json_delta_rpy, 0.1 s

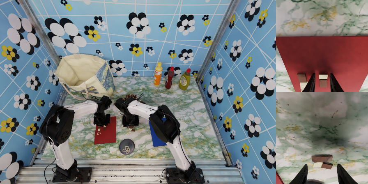R 286 -5 32, -1 -1 -100, 6 -100 1, 50. L 297 180 20, -1 1 -100, 10 -100 -1, 25. Camera -120 -60 886, 63 1 -77, 1 -100 -1

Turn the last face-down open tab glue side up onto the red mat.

{"right": {"position": {"x": 0.2, "y": -0.6, "z": -2.3}, "grip": 0.55}, "left": {"position": {"x": 0.1, "y": 1.4, "z": 7.5}, "grip": 0.26}}
